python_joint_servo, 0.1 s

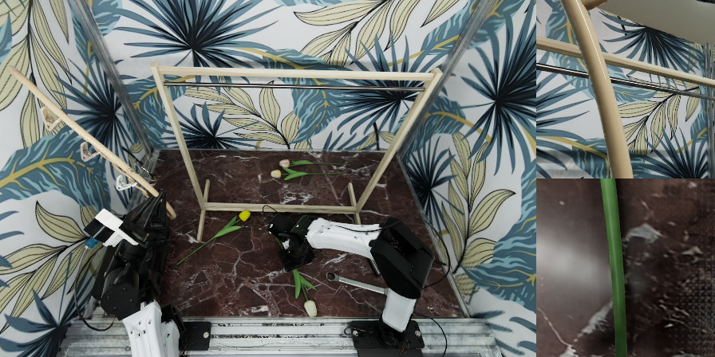R joints 52 106 66 -48 0 28, 203 -45 23, 0 3 -100, 39 -92 -2, 39. L joints 28 30 21 66 45 -50, 194 268 436, 69 -44 58, -56 -83 4, 7. Camera -109 60 881, 62 -2 -79, -1 -100 2
right.servo_j([0.900, 1.858, 1.159, -0.836, -0.003, 0.489])
right.gripper.move(0.039)
left.servo_j([0.495, 0.529, 0.361, 1.158, 0.779, -0.866])
left.gripper.move(0.007)

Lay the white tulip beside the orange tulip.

right.servo_j([0.920, 1.895, 1.161, -0.835, 0.011, 0.500])
right.gripper.move(0.040)
left.gripper.move(0.000)
